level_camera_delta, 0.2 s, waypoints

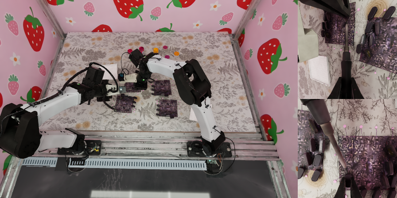R -80 808 493, -34 94 0, -1 0 100, 9. L -206 759 450, 27 82 50, 4 51 -86, 15. Camera 832, -2 89 46, 100 2 0

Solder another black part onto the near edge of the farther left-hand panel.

R503511498499500499491 L498506497499499501485
